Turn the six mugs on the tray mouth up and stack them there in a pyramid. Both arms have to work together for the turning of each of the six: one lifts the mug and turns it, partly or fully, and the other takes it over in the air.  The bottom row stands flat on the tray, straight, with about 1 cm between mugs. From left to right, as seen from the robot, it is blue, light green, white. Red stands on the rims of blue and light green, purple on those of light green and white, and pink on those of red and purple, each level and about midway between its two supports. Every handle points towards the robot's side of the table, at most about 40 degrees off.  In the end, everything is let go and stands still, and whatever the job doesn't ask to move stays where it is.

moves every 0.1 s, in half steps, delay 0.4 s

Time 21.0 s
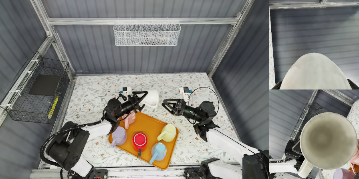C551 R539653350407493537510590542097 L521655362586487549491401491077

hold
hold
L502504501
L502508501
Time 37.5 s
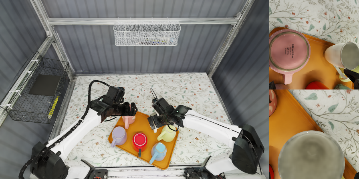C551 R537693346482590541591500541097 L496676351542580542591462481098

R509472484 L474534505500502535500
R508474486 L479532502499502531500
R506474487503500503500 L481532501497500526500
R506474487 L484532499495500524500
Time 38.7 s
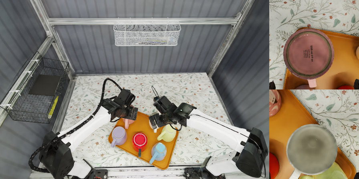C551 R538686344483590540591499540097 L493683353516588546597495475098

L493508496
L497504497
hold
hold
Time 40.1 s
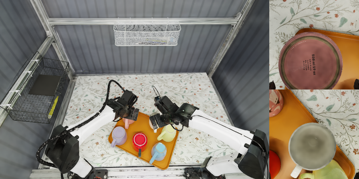C551 R539684343482589541591500541097 L493690356512589545597500474098

L505530512
L503522505
L499516502
L500514500
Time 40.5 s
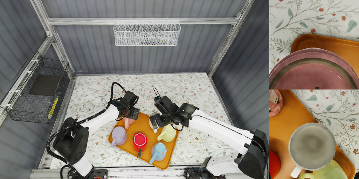C551 R539684343482589541591500541097 L494700362510589544597501474098

L498514499
L499514498
L499514498
L499512498496500499460
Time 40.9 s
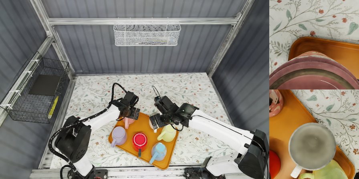C551 R539684343482589541591500541097 L495702363511589545597501474098

L502508499497500497460
L502504499497500497460
L502504499498500499460
L502504501498500499460
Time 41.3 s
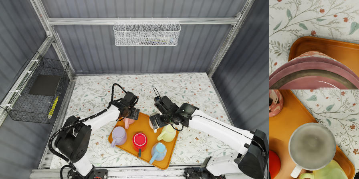C551 R539684343482589541591500541097 L494703364511589545597501475092

L505476510503500497490
L510448522508500494490
L512440524510500495490
L515418527510500495490
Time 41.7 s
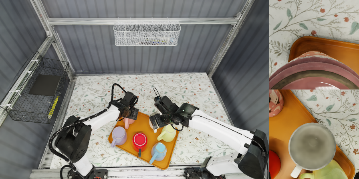C551 R539684343482589541591500541097 L494703364511589545597501475086

L520398533514502496490
L509384557517504492490
L493384573519506493490
L487410559516504494490
L471430556515504498490
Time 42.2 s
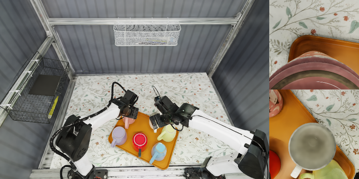C551 R539684343482589541591500541097 L494701364511590542597500475086

L463442554513508500490
L458438565513508498490
L446442572518506497490
L441446566518506497490
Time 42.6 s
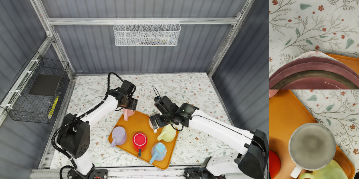C551 R539684343482589541591500541097 L493691372513589544597498475086

L446454557517506499490
L472454546518508497490
L481456538518506497490
L484456535518506497490
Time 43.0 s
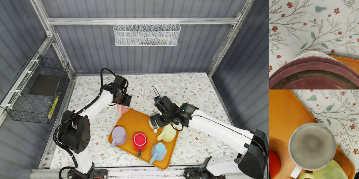C551 R539684343482589541591500541097 L482692379512590541597499475086

L482458534518504495490
L480464534518502497490
L484464533520502497490
L497468526517502499490
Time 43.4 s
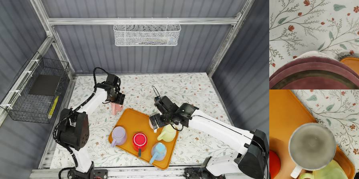C551 R539684343482589541591500541097 L474694382510591540597500475086

L503472520515502498490
L505474518515502498490
L503476518515502498490
L501476519515502498490
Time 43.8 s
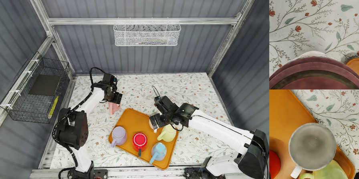C551 R539684343482589541591500541097 L469695384511591540597499475086

L502472521516500496490
L503466524516500496490
L505462524518500497490
L507460525518502497490
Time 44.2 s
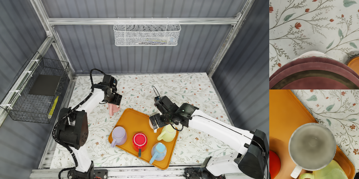C551 R539684343482589541591500541097 L468698383510592538597500475086

L507458525518502497490
L505458524518500497490
L505458524518500497490
L506460523515500498490
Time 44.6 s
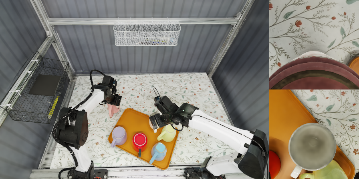C551 R539684343482589541591500541097 L468699383510592538597499475086

L505464518513500498490
L502466513511500499490
L503468511511500499490
L504470509509500498490
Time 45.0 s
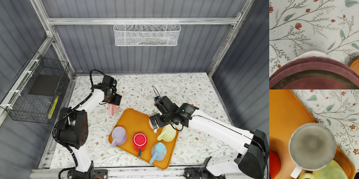C551 R539684343482589541591500541097 L468699384511591539597499475086

L502474507506500500490
L501482504
L500492500
L499504496
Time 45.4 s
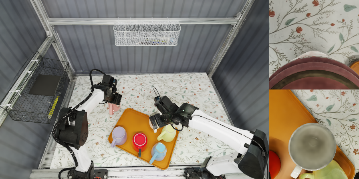C551 R539684343482589541591500541097 L468697385511590542597500475086

L500508494
L500508494
L500508494
L499506496
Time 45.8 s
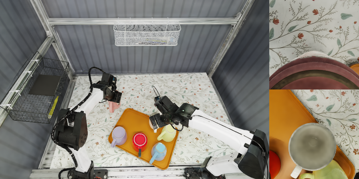C551 R539684343482589541591500541097 L469694386512589545597500475086

L499506496
L499506498
L501504498
L500504500
L500504500
hold
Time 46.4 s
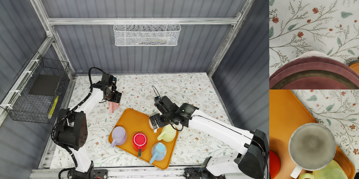C551 R539684343482589541591500541097 L469694386512589544597500475086

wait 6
L501518504504500499490
L501534511506500500490
L502550509
L501558504
L499554504500500500490
L499548502
L501536504
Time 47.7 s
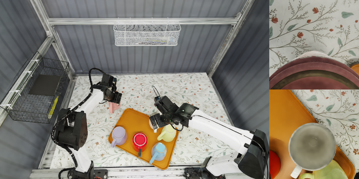C551 R539684343482589541591500541097 L469696386512589545597500475086

L501528502
L499524502
L499524502
L500524500
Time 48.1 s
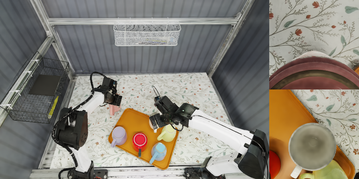C551 R539684343482589541591500541097 L469701386512588545597500475086

L501526498
L501524498496500501514
L499516498498500501512
L499510498498500501511
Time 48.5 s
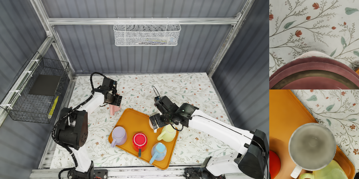C551 R539684343482589541591500541097 L469701386512588546597500475086

L497514489493500502500
L496518484491500504500
L496518484489500503500
R506502493498490499500 L494510477489500503500
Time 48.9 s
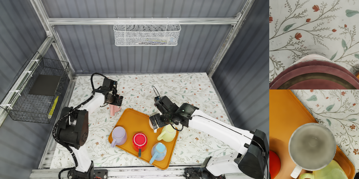C551 R539684343482589541591500541097 L469703387513587548597500475096

R512504487499480498500 L491502472489500503500
R522506473497466497500 L492482471493500502500
R533502464495456496500 L492464471
R539494459496448499500 L494448469
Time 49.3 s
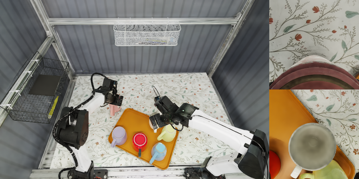C551 R539684343482589541591500541097 L469703387513587547597500475097

R543494454495442496500 L494434469
R546500451493438496500 L492428469502500499500
R546504449492436493500 L491430468
R545508453491434495500 L494426469501498498500
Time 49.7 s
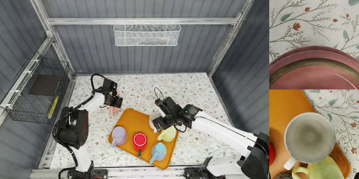C551 R543686340479590537585498553097 L468704383511590542597500475097

R543510454491434495500 L500418471503496497500
R528508462492450498500 L502430480503496497500
R519508464492456498500 L508434481506494495500
R516508467494460500500 L514442481504494495500
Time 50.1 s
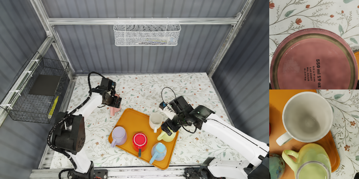C551 R551685337473592530569497572097 L467697379511590541597500475097

R519508472494466500500 L518444482504494495500
R516508475494472500500 L512440487506494495500
R507506477493474502500 L507442490507494496500
R504508478493478502500 L503446488507494498500
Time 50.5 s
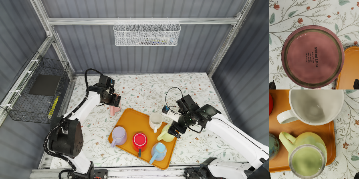C551 R556686334471593522552497585097 L467690376511590541597499475097

R504510480493482502500 L503450488507496498500
R502512480491486502500 L502450492509496498500
R501514482489488501500 L502450494509496496500
R501514484489490501500 L503450497509496496500
